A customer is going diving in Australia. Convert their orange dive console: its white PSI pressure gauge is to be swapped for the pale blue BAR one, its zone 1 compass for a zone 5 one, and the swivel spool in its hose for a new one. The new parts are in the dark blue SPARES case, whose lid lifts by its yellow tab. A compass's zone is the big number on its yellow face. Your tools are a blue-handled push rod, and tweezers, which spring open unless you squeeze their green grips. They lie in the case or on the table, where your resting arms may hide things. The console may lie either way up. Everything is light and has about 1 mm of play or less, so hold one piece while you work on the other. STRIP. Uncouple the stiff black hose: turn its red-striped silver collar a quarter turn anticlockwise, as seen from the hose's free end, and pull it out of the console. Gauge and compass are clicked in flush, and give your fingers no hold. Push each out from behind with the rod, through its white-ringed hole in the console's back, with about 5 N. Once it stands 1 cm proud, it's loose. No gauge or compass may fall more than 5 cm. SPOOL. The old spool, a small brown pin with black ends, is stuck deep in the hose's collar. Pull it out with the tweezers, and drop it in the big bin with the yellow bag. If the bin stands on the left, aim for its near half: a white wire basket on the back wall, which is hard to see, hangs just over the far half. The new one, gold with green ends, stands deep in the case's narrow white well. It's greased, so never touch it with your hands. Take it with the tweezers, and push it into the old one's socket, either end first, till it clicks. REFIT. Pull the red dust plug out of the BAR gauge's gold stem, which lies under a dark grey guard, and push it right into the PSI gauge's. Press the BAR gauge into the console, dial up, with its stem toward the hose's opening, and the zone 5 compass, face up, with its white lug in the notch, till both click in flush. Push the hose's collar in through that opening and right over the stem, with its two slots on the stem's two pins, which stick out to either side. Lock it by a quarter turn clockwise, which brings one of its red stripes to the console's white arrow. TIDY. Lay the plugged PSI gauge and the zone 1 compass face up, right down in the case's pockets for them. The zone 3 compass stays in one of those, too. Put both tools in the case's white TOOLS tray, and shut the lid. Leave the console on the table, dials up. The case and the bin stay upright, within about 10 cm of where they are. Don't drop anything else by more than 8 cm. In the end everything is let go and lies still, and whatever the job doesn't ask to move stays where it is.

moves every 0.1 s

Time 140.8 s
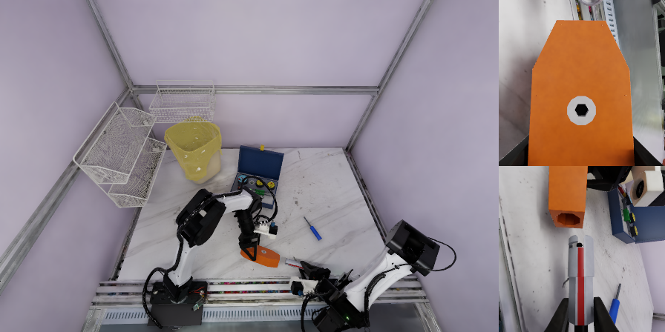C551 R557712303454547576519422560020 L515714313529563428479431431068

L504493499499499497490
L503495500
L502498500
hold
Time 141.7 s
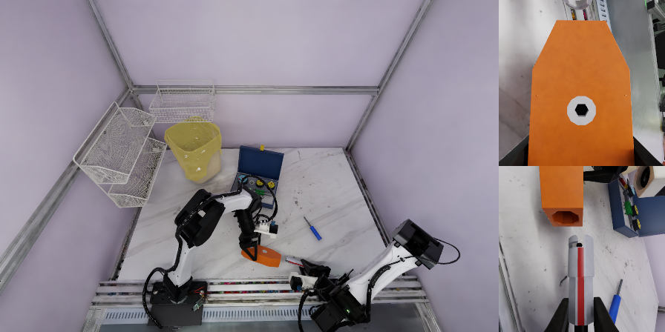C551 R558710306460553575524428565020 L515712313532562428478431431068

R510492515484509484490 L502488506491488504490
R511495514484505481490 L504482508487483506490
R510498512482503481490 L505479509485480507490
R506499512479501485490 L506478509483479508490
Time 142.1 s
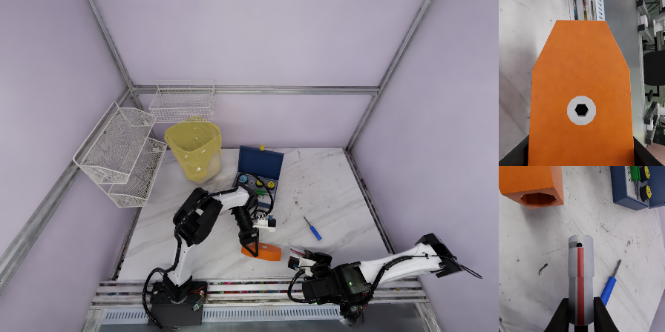C551 R562706313480569569528436572020 L515708315540556427492423437068

R501500511478500489490 L506477508482479508490
R494501512476498495490 L507476509482479508490
R488502513475496500490 L507476509482479508490
R481504517475494506490 L507475509482479508490
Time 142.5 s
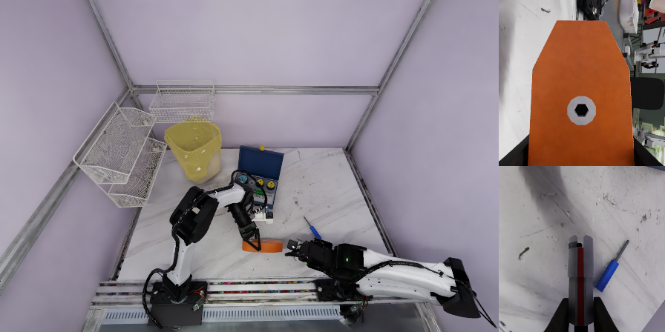C551 R568707320496585553532451581020 L516703317550547428509414450068

R476504520476492512490 L507475510482478508490
R475504527479491517490 L506475510482478508490
R474502533483490521490 L506476510481479508490
R477501539489490524490 L505479510481480507490
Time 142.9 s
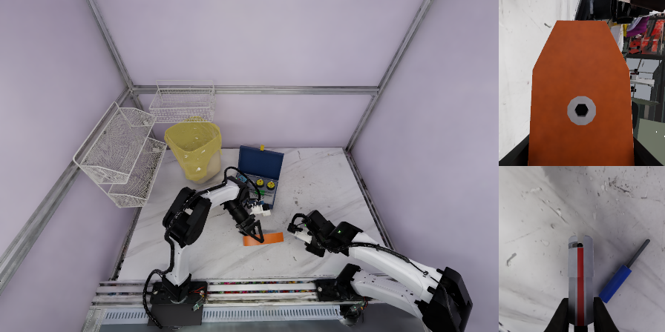C551 R569711328494596529541476588020 L517695320562541432525409468068

R480500544495489526490 L505482510481481507490
R480496538500489524490 L504486508485484505490
R483494541504489523490 L505487510487486504490
R487494545507490523490 L506487511488486503490
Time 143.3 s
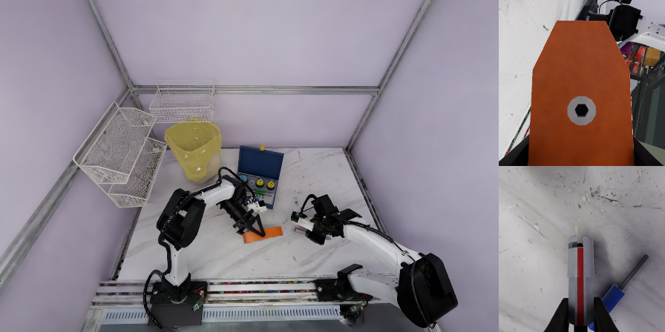C551 R570715337479596520544491589020 L517690322569535437535407486068

R492495549508492524490 L506487512488486503490
R496496552510493523490 L505486513488486503490
R496494554511492524490 L505485513489486503490
R497493555512493524490 L505485514489486502490
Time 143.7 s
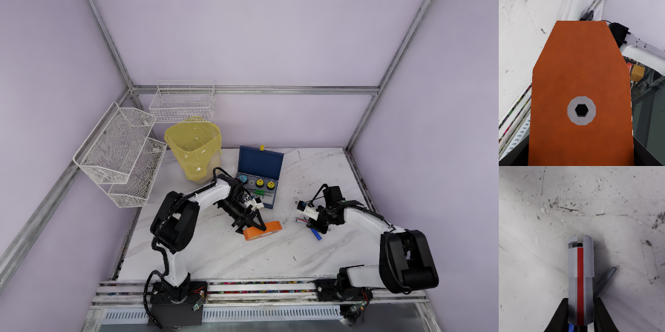C551 R574718349465592519547500588020 L518686324575533442541409501068

R494490544513493520490 L505489512491489501490
R495491542513493519490 L505488514490489501490
R498493544512494520490 L505487515489488501490
R500496544511495520490 L505486515489488501490
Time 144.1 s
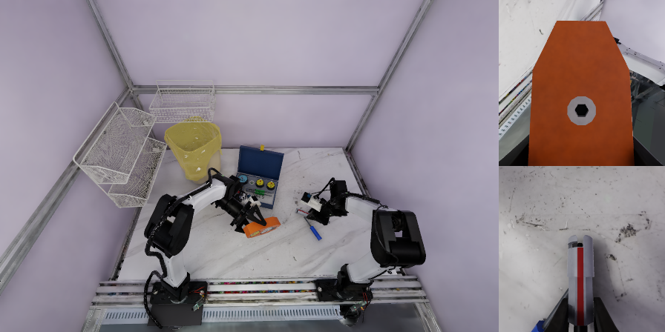C551 R577721361453586522547503588020 L517682326579531447545412516068

R500500538511496517490 L505480517488486502490
R495501530512495515490 L505477519486484502490
R492505521511494512490 L504474522484482503490
R492508516510495510490 L504473524482481503490
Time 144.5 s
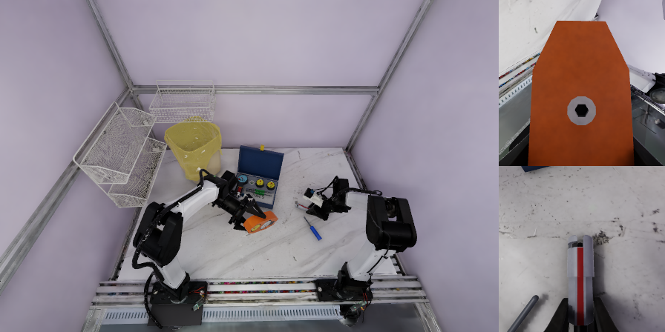C551 R578724368445580525546504589020 L517676329585529456546419536068

R494506510508496507490 L505472526482481503490
R496504506506497505490 L506472526482481502490
R498503502504498503490 L506473526483482502490
R498503501503498503490 L506475525486484501490
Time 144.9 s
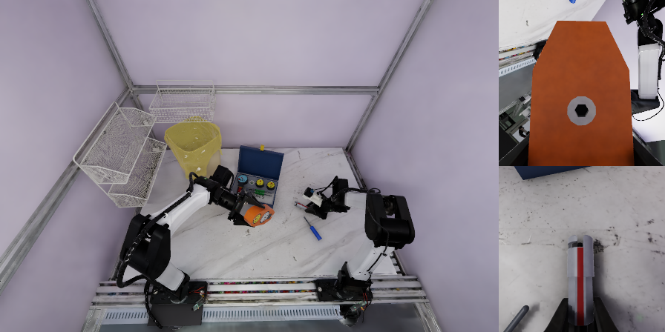C551 R577724370443577527545502589020 L516669333590527467542432559068

R499503500503498503490 L506477524489487500490
R499503500503498503490 L505484520495491499490
R499503499502498502490 L505487519497492499490
R499503498 L505488518499492500490
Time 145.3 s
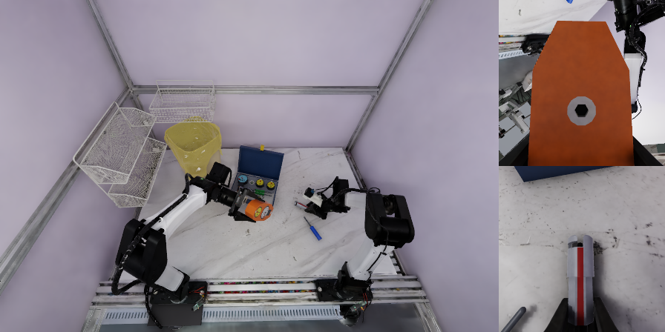C551 R577725370441576528544501590020 L517665336592526472538441571068

R499502498 L504487518500492500490
R499502497 L504486518501492500490
R500502497 L504487520502492500490
R499502497 L504488521503491500490
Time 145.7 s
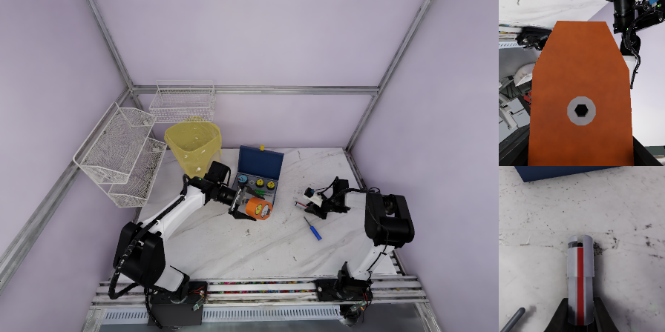C551 R577725370441575528543501590020 L517663336593525473536449578068

R499502496 L504489521505492500490
R499502497 L504491519508494499490
R499502497 L505493518509495499490
R500502497 L505494518510496499490
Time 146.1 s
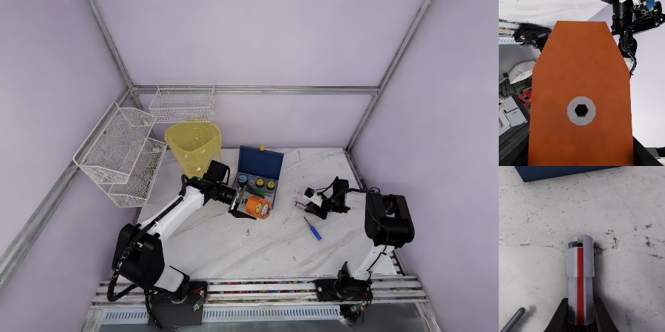C551 R577725370441575528543501590020 L516662337593525475535452581068

R500502497 L505494518511496499490
R499502496 L505494518511496499490
R499502497 L505493517510496498490
R499502497 L504492515510497498490
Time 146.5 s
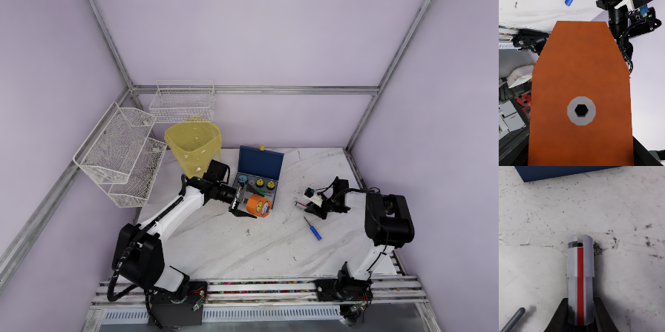C551 R577725370440575528543501590020 L517662339594527478533450580068

R499502497 L504492511508498497490
R500502496 L503494508507499497490
R500502497 L502496505504500498490
R499502497 L501498502
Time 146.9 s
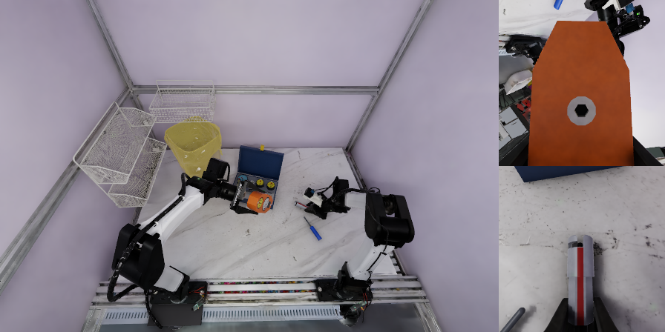C551 R577725370440575528543501590020 L518661341595526481531445577068

R499502497
R500502497
R500502497
R499502496
R499502497499500500521
R500502497499500500521
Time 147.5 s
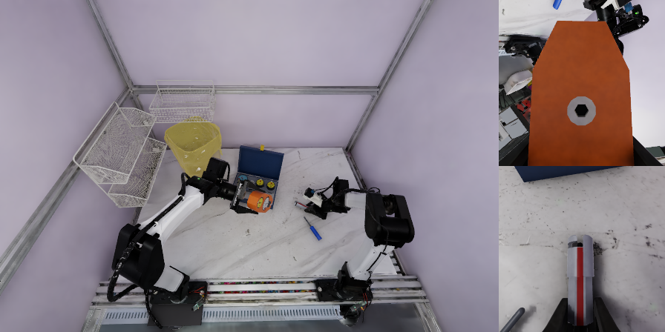C551 R577725370440575529543500590030 L518660341595526481531444577068

R500502497499500500519
R500502497
R500502497
R500502497
R501502497
R500502497
R500502497
R500485497502501501500
R501468498506502502500
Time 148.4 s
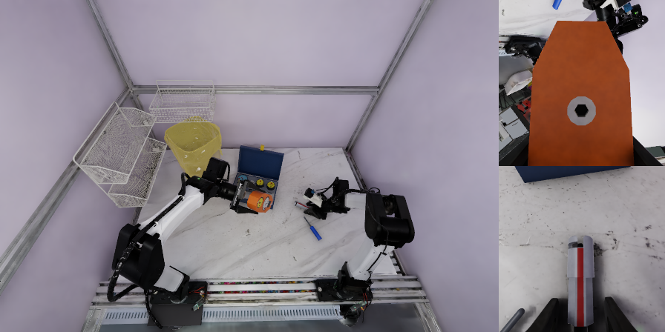C551 R577725369440575528543500590040 L518660341595526481531444577068

R495455495511501504500
R489443500518499507500
R479442500522497511500
R469445496523494516500
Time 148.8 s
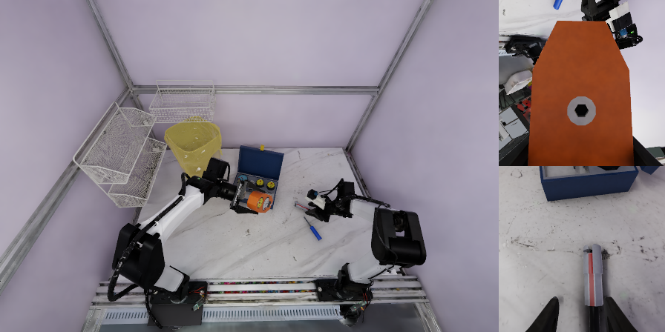C551 R575715364439571535544493590040 L518661341595526481531445577068

R463446494524492519500
R458442495527490520500
R458438496529489521515
R458435496530489521515
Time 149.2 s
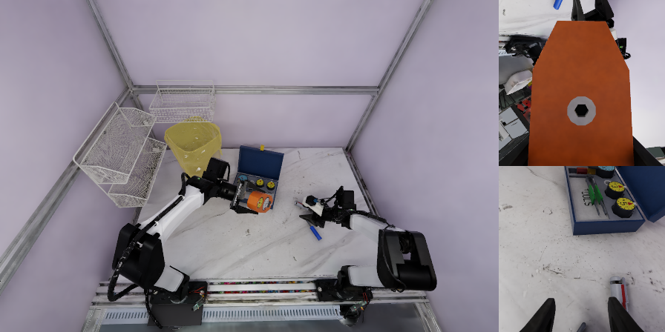C551 R565707357427555541540485591051 L518661341595526481531445577068

R458434495530488521528
R458433494530488521520
R459431492530488521530
R460430490531489521520
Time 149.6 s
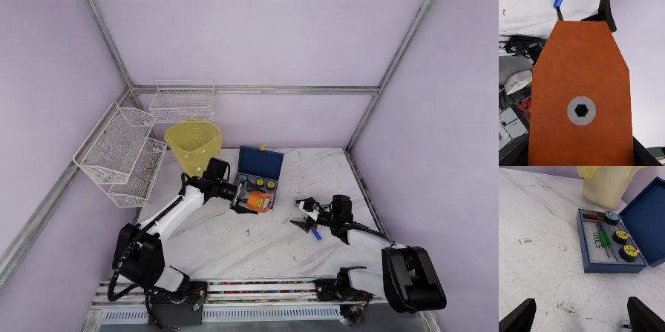C551 R554698352417536542535475590088 L518661341595526481531445577068

R461428489532489521511
R462426487532489521500
R463424487533490521500
R464424486533491522500
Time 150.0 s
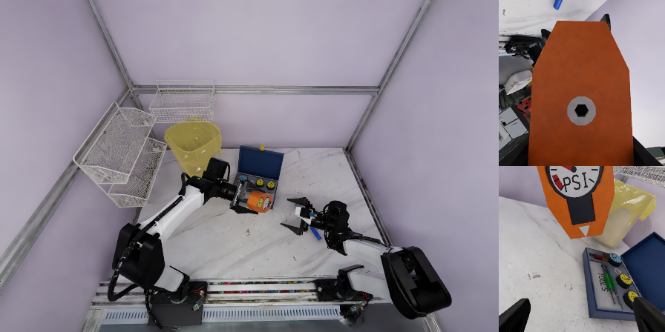C551 R542687346408515537530463588093 L518661341595526481531445577068

R466427485532492522500
R468426484532493522500
R480435489528496519500
R491445494522499515500
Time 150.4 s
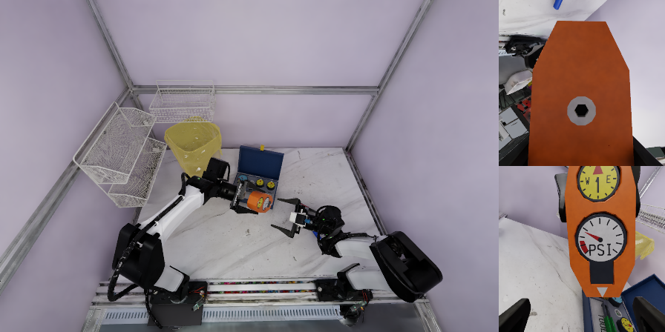C551 R532678342405498530527452583093 L518661341595526481531445577068

R499455499517501512500
R500461499514500510500
R500466498512500508500
R500468497511499507500
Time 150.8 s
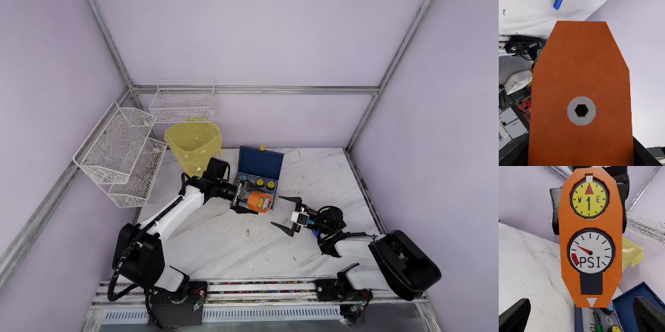C551 R532674342405492531530449581093 L518661341595526481531445577068

R499471498510499506500
R499475498509499506500
R499481499507499504500
R500490499504500502500
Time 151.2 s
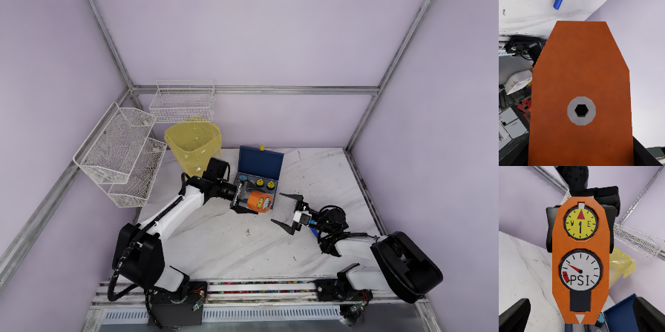C551 R532668341406485529532445577093 L518661341595526481531445577068

R500496500
hold
hold
hold
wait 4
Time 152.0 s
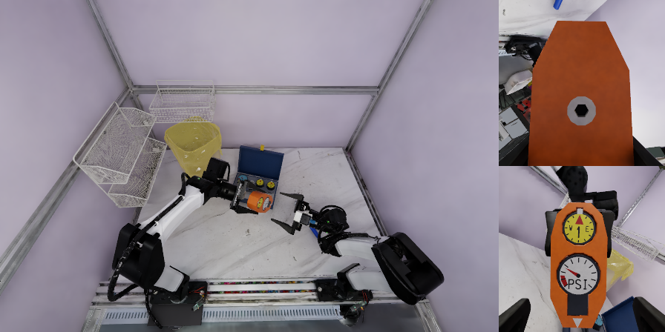C551 R532667341406484529533444576093 L518661341595526481531445577068

hold
hold
hold
hold
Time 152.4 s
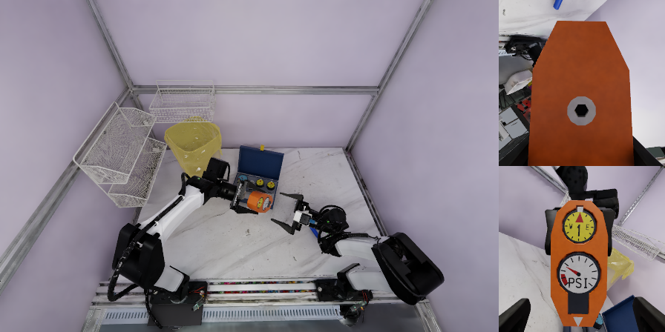C551 R532667341406485529533444576093 L518661341595526481531445577068

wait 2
R493499502500499501500
R485499504
R480499507500499502500
R479500509500500503500
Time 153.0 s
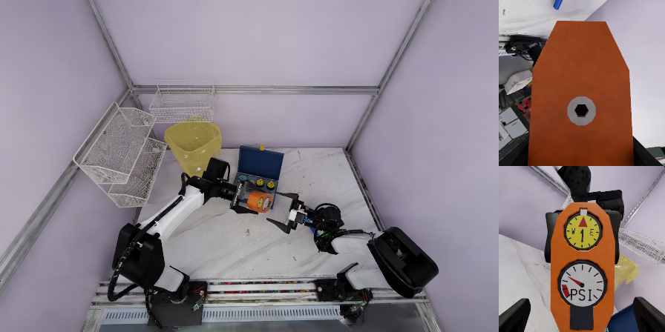C551 R527667342405485527531445578093 L518661341595526481531445577068

R482499509500501503500
R485497508501501503500
R488496507501502504500
R493497505501502503500
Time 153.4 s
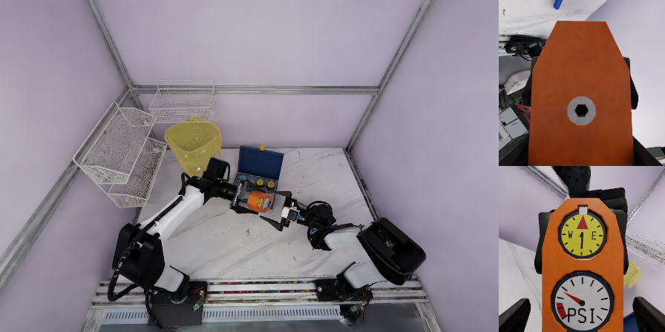C551 R521667344405483527532446578093 L518661341595526481531445577068

R494499504
R494498504
R492498504501500502500
R492500504
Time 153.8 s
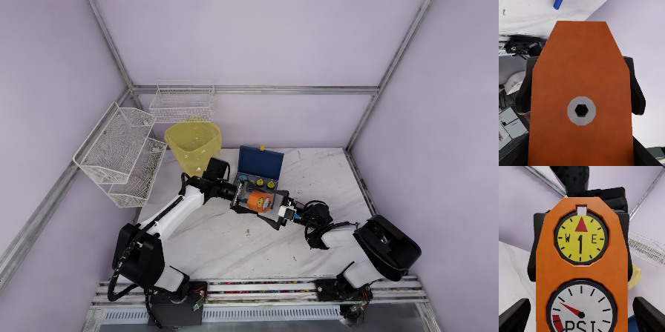C551 R519667345406482528533446577093 L518661341595526481531445577068

R492500504
R495500502
R497499501
R500501501
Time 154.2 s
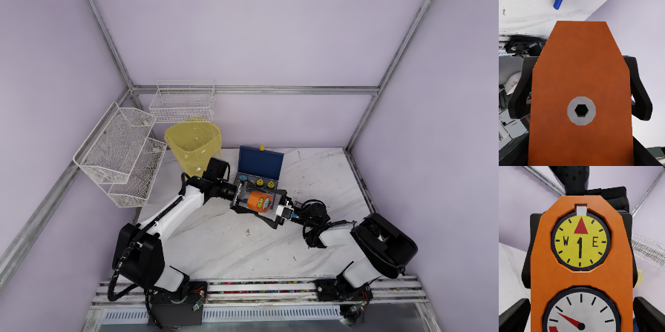C551 R517666346406482528533446577093 L518661341595526481531445577068

hold
hold
hold
hold
